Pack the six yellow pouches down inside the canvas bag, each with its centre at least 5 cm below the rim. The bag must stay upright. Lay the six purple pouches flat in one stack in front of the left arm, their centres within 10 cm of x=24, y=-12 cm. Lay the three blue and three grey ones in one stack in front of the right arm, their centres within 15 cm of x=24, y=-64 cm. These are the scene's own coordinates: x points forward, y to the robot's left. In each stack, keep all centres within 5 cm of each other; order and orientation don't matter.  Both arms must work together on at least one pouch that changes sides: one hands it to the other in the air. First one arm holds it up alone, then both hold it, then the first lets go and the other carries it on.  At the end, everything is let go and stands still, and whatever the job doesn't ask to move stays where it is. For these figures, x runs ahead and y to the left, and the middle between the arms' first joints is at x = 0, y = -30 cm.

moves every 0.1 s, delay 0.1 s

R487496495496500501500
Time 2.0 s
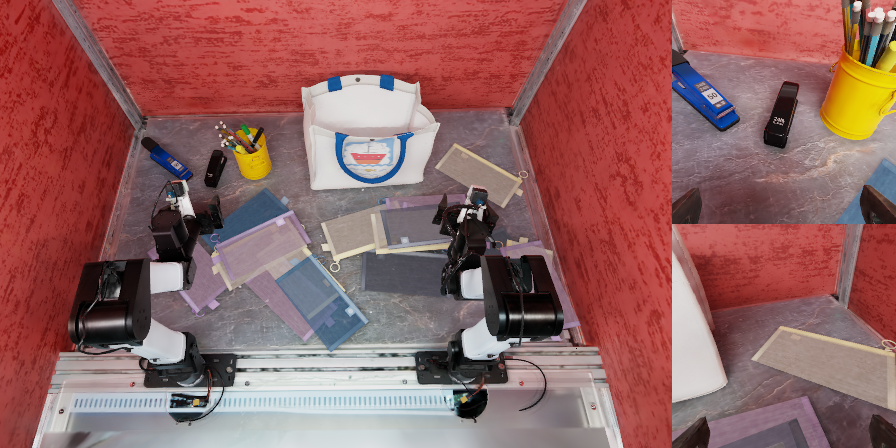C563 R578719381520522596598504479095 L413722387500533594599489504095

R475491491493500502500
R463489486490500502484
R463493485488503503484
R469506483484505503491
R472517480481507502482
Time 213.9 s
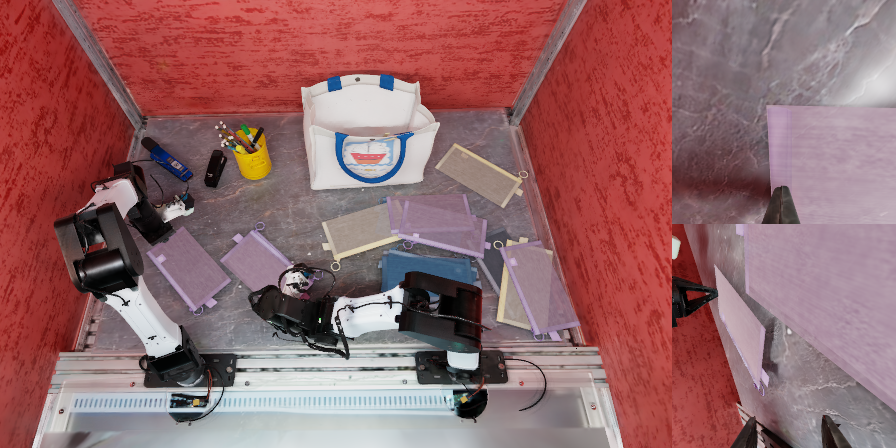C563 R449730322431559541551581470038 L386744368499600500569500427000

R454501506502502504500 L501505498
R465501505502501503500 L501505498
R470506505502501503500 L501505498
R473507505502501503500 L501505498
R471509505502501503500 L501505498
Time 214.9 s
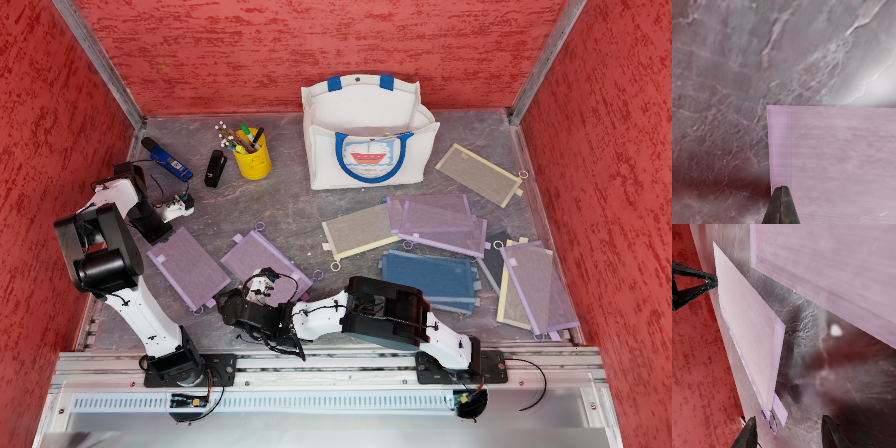C563 R428738324428554544546584472038 L386744368499600500569500427000

R489500509 L501505498
R491500510 L501505498
R491500509 L501505498
R491501509 L501505498
R492501508 L501505498
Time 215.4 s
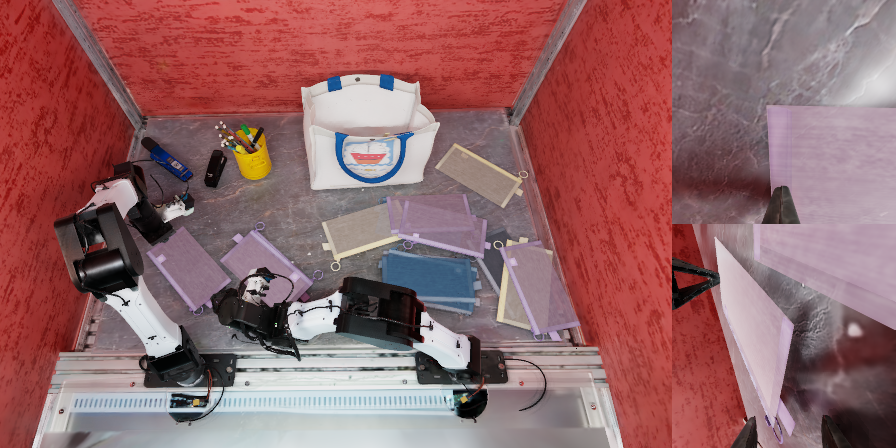C563 R425739325427552544545585472038 L386744368499600500569500427000

R494501508 L501505498
R496501508 L501505498
R497500507 L501505498
R497500508 L501505498
R497500507 L501505498
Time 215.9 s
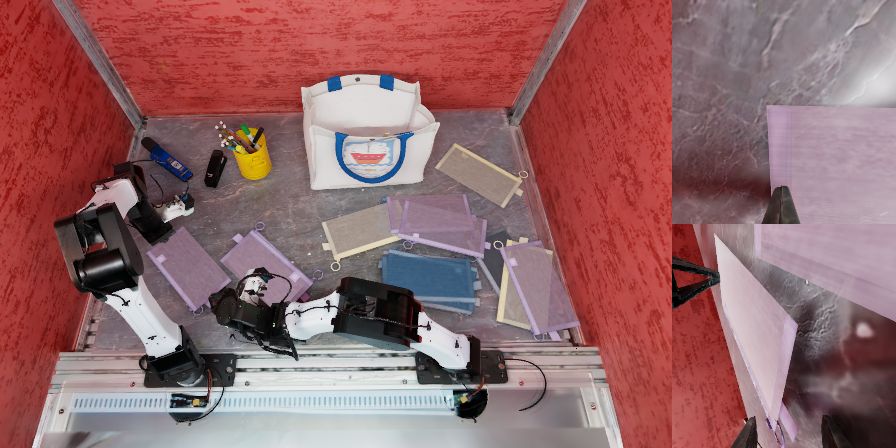C563 R425739325427552544544585472038 L386744368499600500569500427000

R498500506 L501505498
R499501503 L501506498
L501505498
R500502498 L501505498
R501503498 L501505498
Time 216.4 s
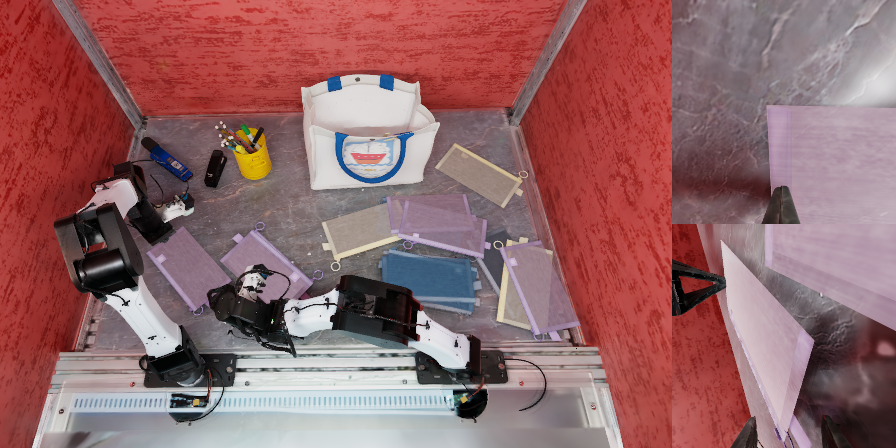C563 R424738327427551545543586472038 L386744368499600500569500427000

R501503499 L501505498
R501502499 L501505498
L501505498
L501505498
L501505498
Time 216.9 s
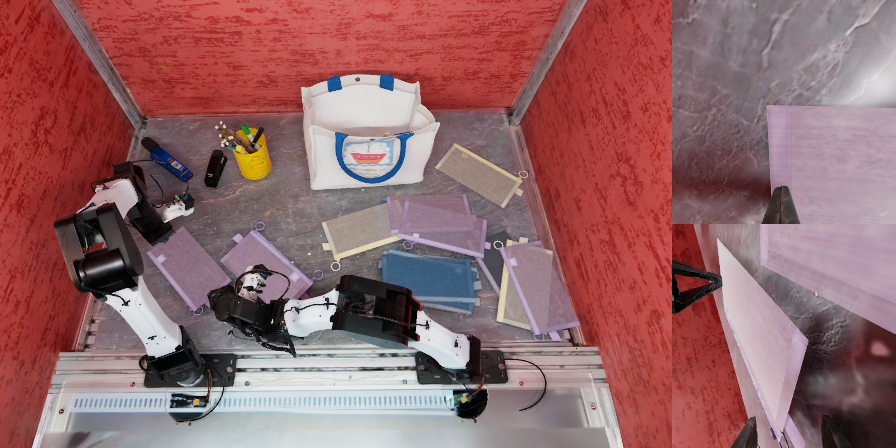C563 R424739327427552545545585473038 L386744368499600500569500427000

L501505498
R499504501 L501505498
R498509503500501501500 L501506498
R496508504 L501505498
R494505505 L501505498
R494505507 L501505498
R493505508 L501506498
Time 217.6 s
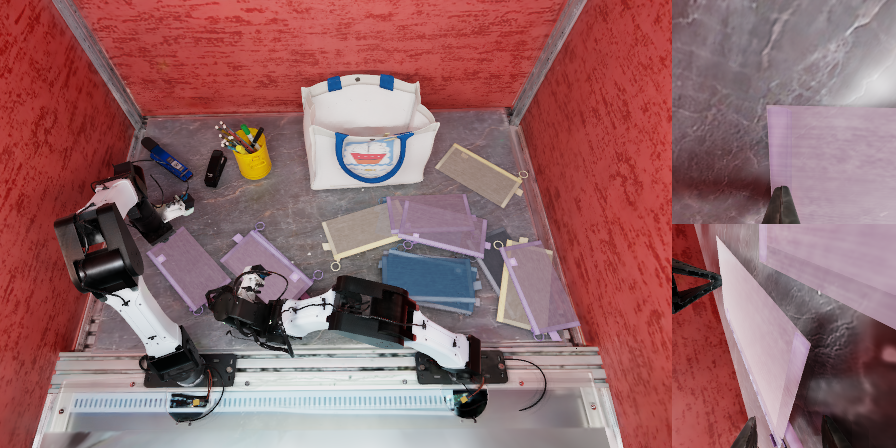C563 R422740328427551545543586473038 L386744368499600500569500427000

R493505509 L501505498
R493504509 L501505498
R490504510 L501505498
R486504512 L501506498
R490502509 L501505498
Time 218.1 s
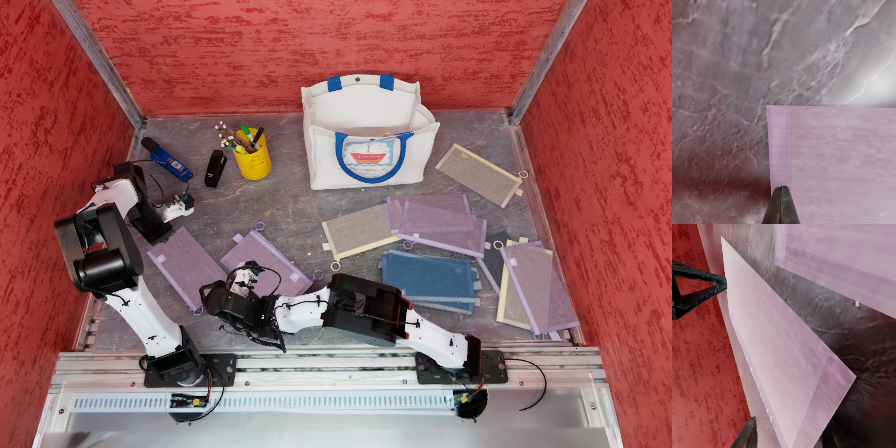C563 R417740331427550545542586473038 L386744368499600500569500427000

R496499506 L501505498
R502502502500500498479 L501506498
R504504501500500498479 L501506498
R503504499501500500471 L501506498
R503504497501500501481 L501506498
